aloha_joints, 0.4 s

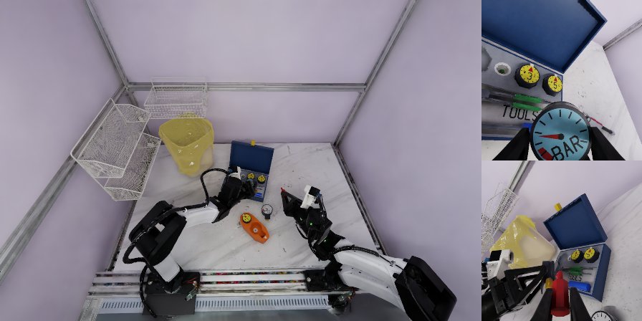R joints 36 56 10 39 13 47, 281 -139 182, 91 40 -11, 21 -68 -70, 14. L joints -41 95 47 21 -5 -45, 360 3 134, 71 -54 -45, -19 -77 61, 51. Camera -128 64 901, 64 -2 -77, -2 -100 2
[-0.716, 1.663, 0.824, 0.363, -0.079, -0.779, 0.55, 0.629, 0.971, 0.171, 0.682, 0.227, 0.818, 0.15]

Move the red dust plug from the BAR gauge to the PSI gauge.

[-0.831, 1.590, 0.857, 0.121, -0.248, -0.845, 0.11, 0.300, 0.732, 0.231, 0.130, -0.132, 0.710, 0.00]
